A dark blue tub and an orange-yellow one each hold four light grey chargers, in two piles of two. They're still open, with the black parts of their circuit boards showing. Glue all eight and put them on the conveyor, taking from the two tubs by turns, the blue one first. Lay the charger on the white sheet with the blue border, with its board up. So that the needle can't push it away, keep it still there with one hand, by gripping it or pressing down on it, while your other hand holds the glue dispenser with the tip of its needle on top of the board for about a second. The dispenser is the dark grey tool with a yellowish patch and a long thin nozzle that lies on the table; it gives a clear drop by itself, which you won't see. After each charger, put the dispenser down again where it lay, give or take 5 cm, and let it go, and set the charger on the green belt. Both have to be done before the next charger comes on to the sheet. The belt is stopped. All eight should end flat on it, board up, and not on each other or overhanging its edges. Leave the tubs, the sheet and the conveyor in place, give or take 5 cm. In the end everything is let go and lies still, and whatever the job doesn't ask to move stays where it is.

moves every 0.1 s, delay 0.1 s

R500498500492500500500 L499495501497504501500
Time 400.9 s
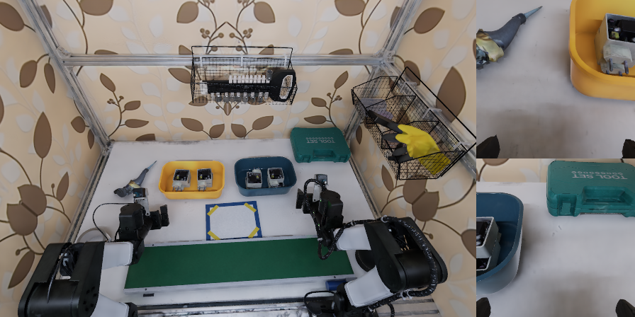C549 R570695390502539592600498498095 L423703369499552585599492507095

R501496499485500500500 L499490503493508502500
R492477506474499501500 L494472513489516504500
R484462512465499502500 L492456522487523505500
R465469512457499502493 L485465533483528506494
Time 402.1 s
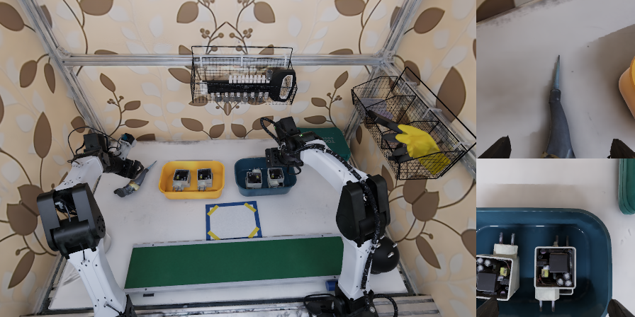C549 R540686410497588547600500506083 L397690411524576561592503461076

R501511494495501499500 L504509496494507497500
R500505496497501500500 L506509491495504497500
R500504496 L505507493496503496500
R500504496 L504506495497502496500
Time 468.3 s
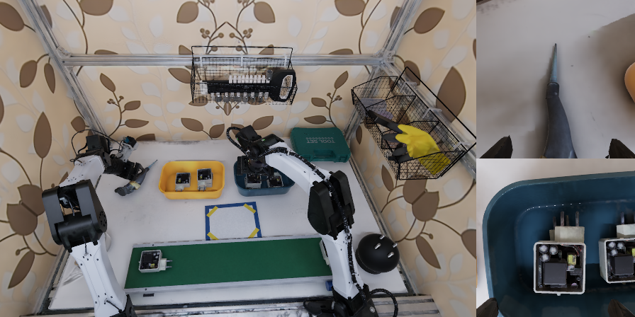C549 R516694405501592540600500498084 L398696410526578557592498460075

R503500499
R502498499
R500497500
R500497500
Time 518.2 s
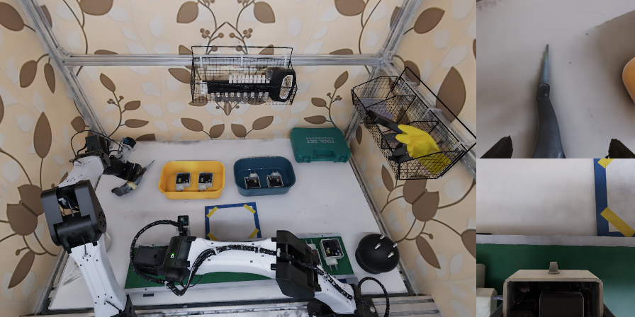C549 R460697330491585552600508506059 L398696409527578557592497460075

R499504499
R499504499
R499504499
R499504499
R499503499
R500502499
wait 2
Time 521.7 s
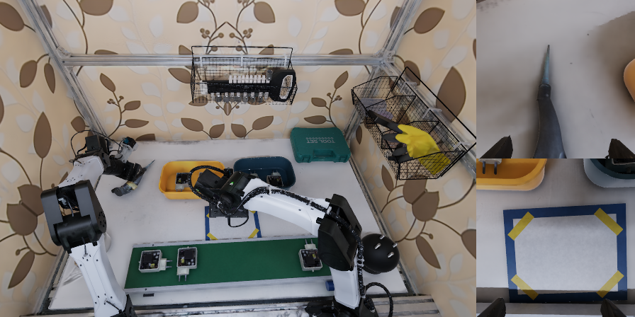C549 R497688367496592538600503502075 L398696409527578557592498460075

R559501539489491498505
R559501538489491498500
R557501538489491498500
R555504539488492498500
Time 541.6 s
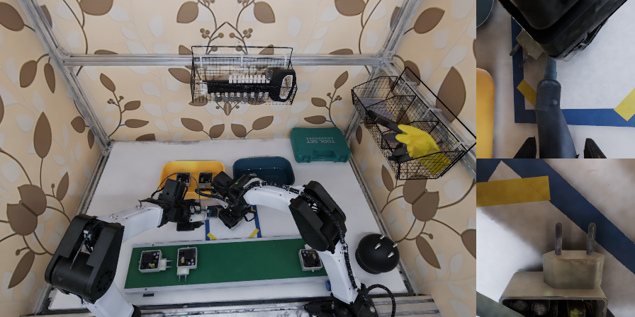C549 R493718367487598514572500570059 L467706362550581530502533406038

R500504500 L500503496
R500504500 L500502496
R500504500 L497492497501502500490
R500504500 L494482499505502499490
R500504500 L479471499507503498490
R500504500 L464460499508503497490
R500504500 L444449508508499495490
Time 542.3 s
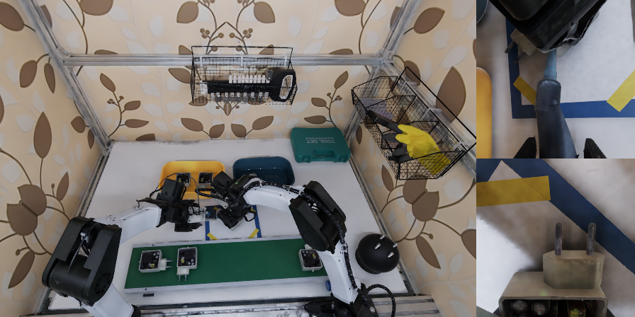C549 R493718367487598514571500570059 L461705360547584528499532405038

R500504500 L435440516508496493490
R500504500 L435435537508487490490
R500504500 L438431555510480488490
R500504500 L445443568507471485490
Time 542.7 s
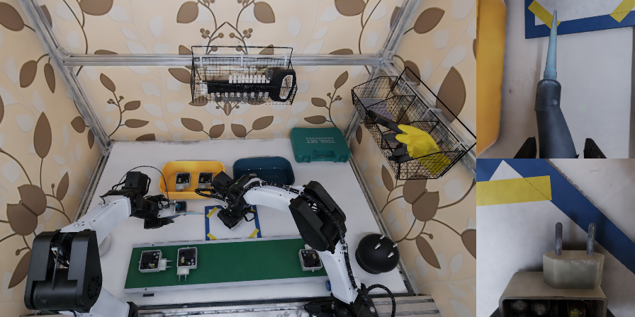C549 R493718367486598514571500570059 L433692366542584534518529406038

R500504500 L450462573502464483490
R500498500499501499490 L455476574498458481490
R500492500 L456479575497455480490
R500477501499503499490 L453475579498451481490
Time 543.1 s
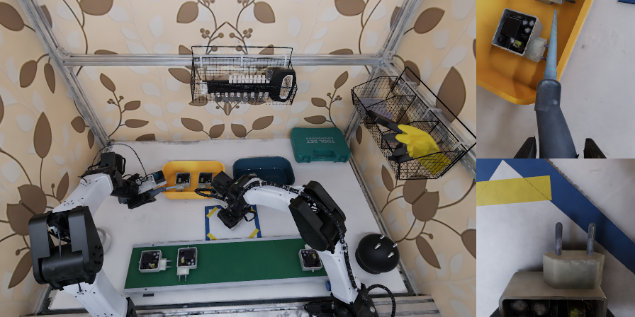C549 R493718367487598513571500570059 L420693381539584537550515415038

R500462501499504499490 L448471583499448483490
R500444501500507500490 L445473590505451486490
R500430500501509500490 L444475594509454488490
R510428491501514501490 L455496577511465490490
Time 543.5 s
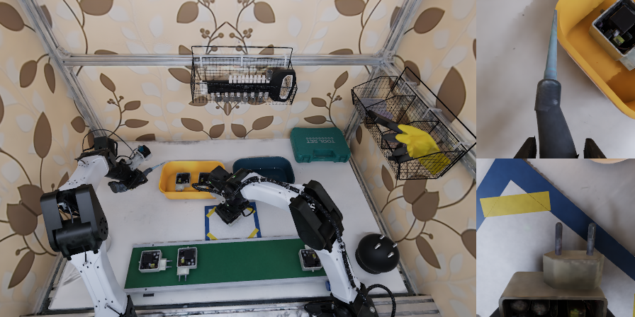C549 R491710369487598513574500567059 L405695403528585545583502444038

R520429482501518501490 L466514559511474492490
R535442466501521500490 L480522534510484494490
R543449457501522500490 L486521525510489496490
R550461452502522500490 L489507523513493498490
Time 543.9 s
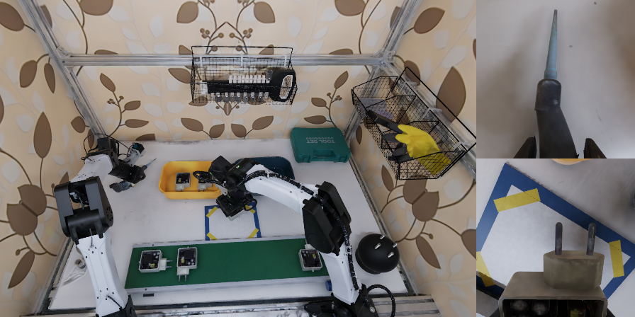C549 R498698365490598515585501553059 L399712409524586544592494460038

R548470451502521500490 L489496526515494499490
R546476452503521501490 L489490527515495499490
R543477454504521501490 L490492525514496499490
R543477456505521502490 L492496520511496498490
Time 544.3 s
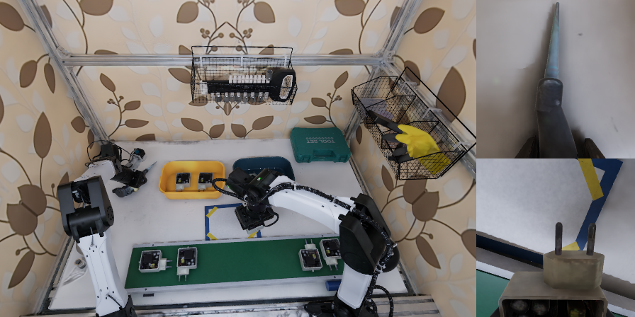C549 R515695350496599514593499536059 L399715411523585548592497461037

R543478457505521502490 L492500516509496498490
R543480458505522502490 L493500514508496497540
R542482459505523503490 L493499513507496497540
R537492463505519503490 L493499512507496497534
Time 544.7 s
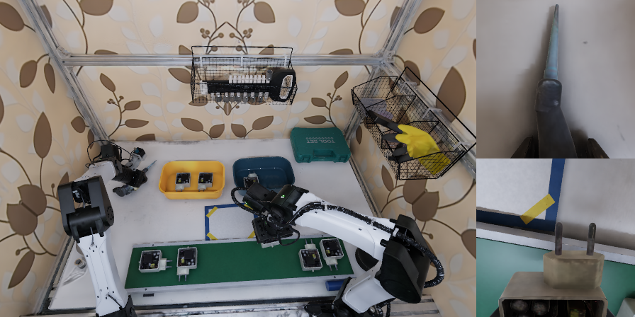C549 R526692338496598517599501517059 L398715412523583550592498461074

R534502467505516504490 L493499510506496497500
R527515476504511501490 L494490508504495497500
R521523483503507499490 L494480506503495496500
R513519492503504499490 L494455504502493497500
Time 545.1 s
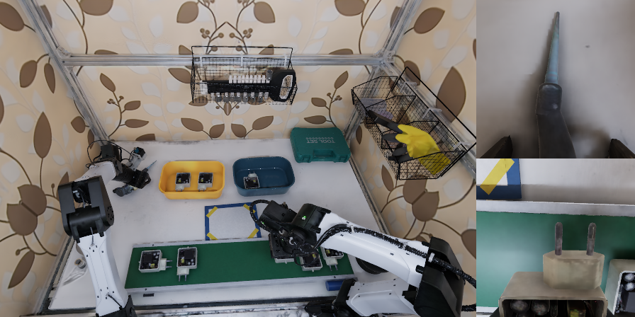C549 R537698328499599517600500505059 L398715413523583551592498462075

R509513495503502500490 L493430505503491498500
R505502499504501501490 L500410503505484500500
R504497500504501501490 L508393503508478502500
R504494500504501501490 L531403496508476502500
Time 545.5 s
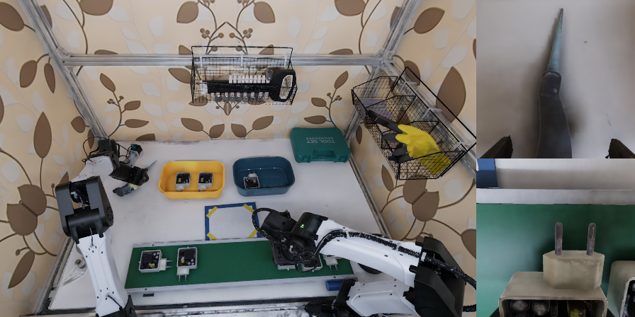C549 R538703328500599516600500504059 L400700409516587547597496475075

R505494499504501500490 L554423491508476502500
R506494498503501500490 L567454484506477501505
R507494498503501499490 L569476480503476500505
R506494498 L564480489506477499505
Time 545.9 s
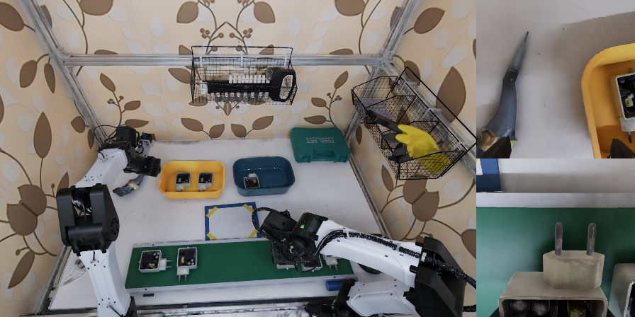C549 R538702328499598519600500503059 L425692400507590543599498488080

R504495499 L561475498511478499500
R504498498 L548477508514483498500
R503500498 L537482515515487498500
R502500499 L517489521514489497500
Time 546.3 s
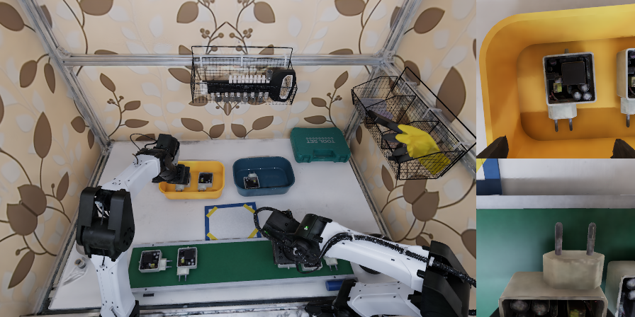C549 R539701328500598520600500503059 L444695396501590543600501496081

L501496523511490497500
L496496522510492497500
L496494520509494497500
L497489518509495497500
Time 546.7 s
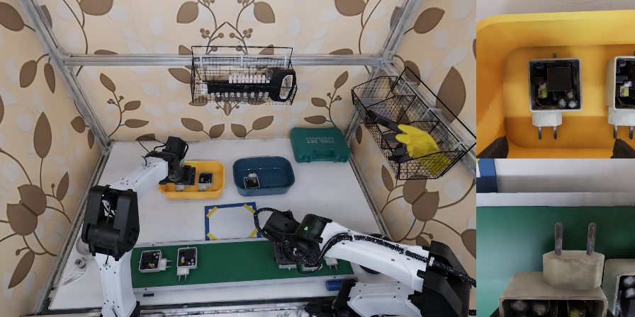C549 R539701328500598520600499503059 L445698397499590543600501500081

L497484518510496497500
L497484518510496497500
L497484518510496497500
L498485516509496497500
